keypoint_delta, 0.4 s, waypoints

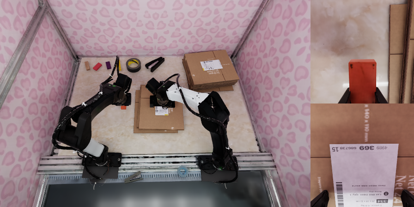R 52 887 474, 2 97 25, 100 -1 -1, 94. L -168 856 473, 0 95 32, 100 1 -1, 29. Camera 941, 1 88 48, 100 -1 0

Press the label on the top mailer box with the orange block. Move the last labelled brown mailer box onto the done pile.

R511470496483490487461513490 L499500501484500498517500498
